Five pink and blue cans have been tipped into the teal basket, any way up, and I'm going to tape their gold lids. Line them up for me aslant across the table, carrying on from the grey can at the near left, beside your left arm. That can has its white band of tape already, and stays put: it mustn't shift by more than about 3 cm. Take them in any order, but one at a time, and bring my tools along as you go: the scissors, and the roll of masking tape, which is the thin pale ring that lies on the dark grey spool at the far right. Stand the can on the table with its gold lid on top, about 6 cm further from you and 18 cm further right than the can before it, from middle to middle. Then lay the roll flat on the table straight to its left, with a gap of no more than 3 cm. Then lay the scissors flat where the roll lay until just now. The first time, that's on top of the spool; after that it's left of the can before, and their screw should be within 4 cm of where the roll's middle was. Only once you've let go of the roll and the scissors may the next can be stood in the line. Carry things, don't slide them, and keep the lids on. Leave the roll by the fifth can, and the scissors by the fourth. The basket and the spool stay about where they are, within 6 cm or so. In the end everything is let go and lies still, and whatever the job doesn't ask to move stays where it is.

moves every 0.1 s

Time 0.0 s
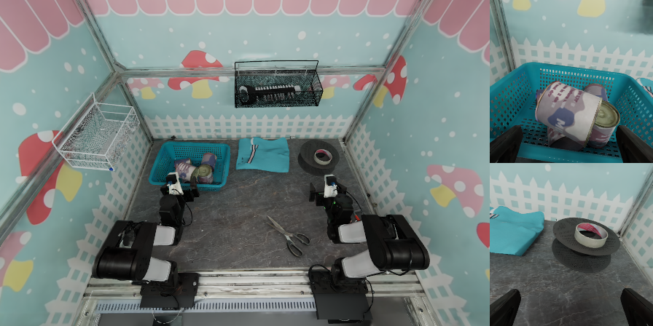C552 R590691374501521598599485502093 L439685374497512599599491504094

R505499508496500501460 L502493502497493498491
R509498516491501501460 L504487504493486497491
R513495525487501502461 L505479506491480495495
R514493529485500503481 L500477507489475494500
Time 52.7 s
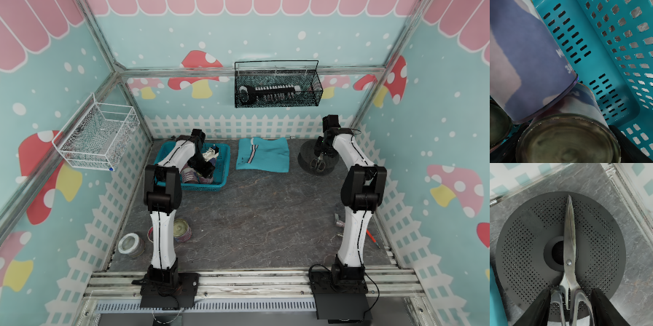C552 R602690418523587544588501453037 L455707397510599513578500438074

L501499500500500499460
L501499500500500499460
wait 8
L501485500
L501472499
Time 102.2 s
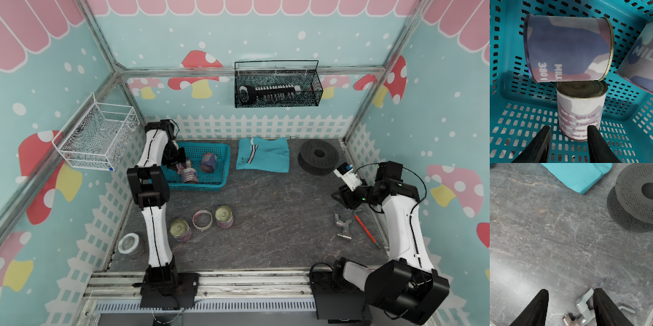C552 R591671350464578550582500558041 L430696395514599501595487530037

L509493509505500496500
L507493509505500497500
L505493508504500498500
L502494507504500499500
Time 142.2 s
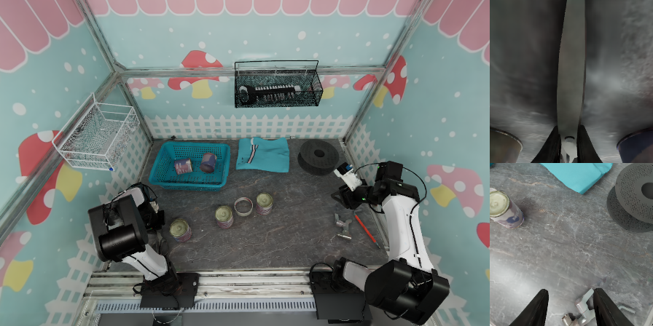C552 R591671350464578550582500558041 L413718328506598483595499531016

L507438498500502504490
L514428496499501504490
L521426493498499503490
L529429491497496500490
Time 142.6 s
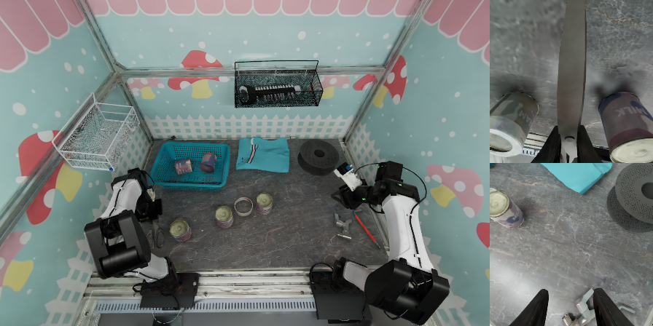C552 R591671350464578550582500558041 L415698332500599489596504529016

L535432490496494499490
L547441491496492497490
L556450492496491496490
L557472490496491496490
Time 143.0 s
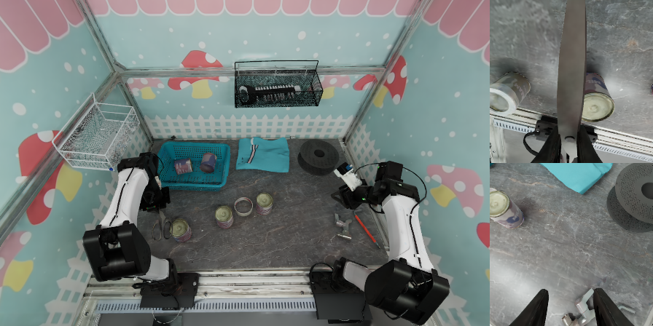C552 R591671350464578550582500558041 L428682335499599490595504530016

L554490490497490496490
L547502491497489496490
L542513493498489496490
L538521496498490496490
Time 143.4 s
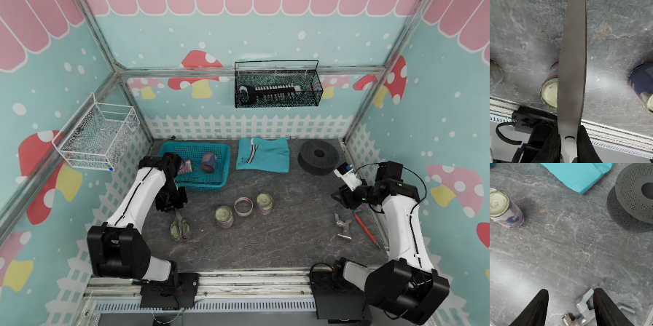C552 R591671350464578550582500558041 L442684334502599487594503534016

L536527499499490497490
L534531502500491497490
L532534504500492497490
L531536504499492496490
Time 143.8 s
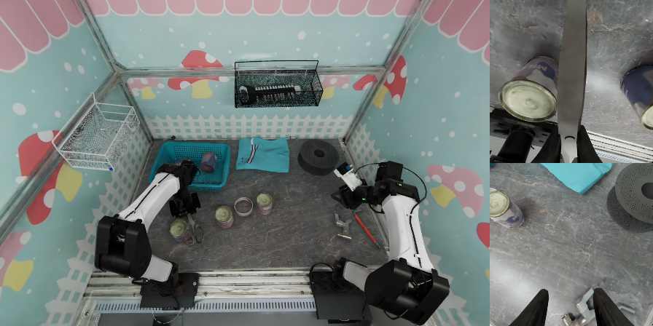C552 R591671350464578550582500558041 L452694333503599485592503539016

L526538507500493496490
L522539509500494496490
L518536510500496497490
L515527509501497497490
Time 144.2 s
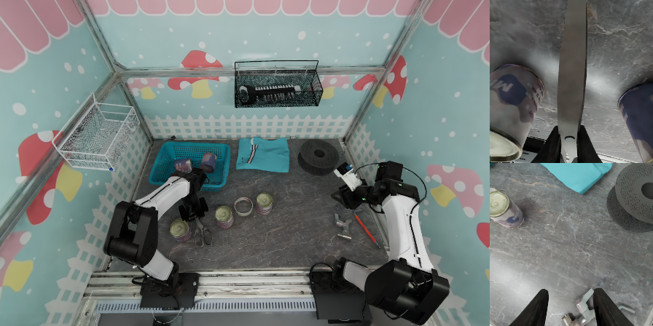C552 R591671350464578550582500558041 L456707335504598483590503543016

L513522507502498497490
L510518504501498497490
L508517501
L508516499
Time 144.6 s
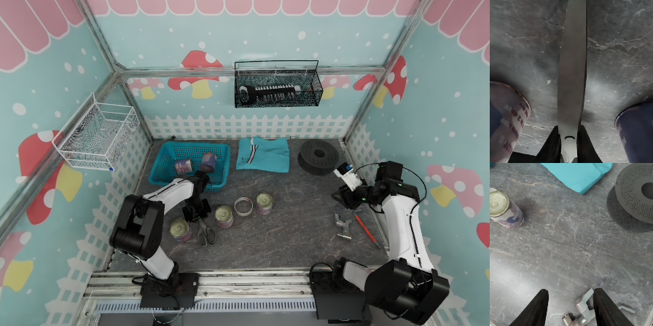C552 R591671350464578550582500558041 L458714337505599485590502544016

L507512498
L507510498
L507509497
L506509497
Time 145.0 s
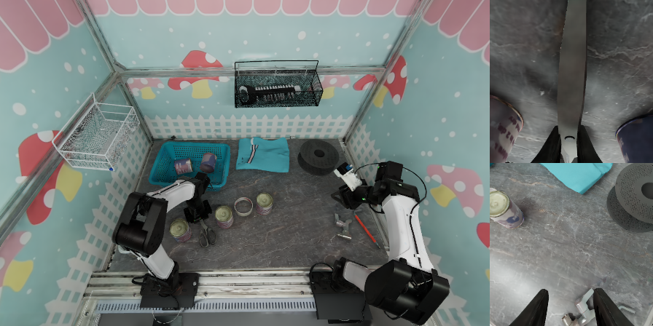C552 R591671350464578550582500558041 L458717338506599486590501544016

L506509495
L506507496
L506504495
L506501495
